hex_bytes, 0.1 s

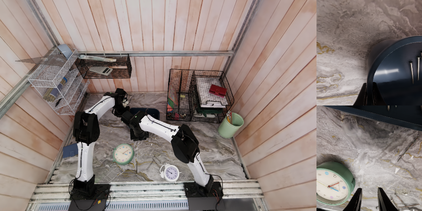R -118 786 383, -9 99 10, 98 7 17, 24. L -234 827 575, 19 98 12, 98 -18 -5, 5. Camera 882, 0 77 63, 100 1 0

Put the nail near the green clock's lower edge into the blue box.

7817D57FF7EA7D980EB91800800800800800800FFF
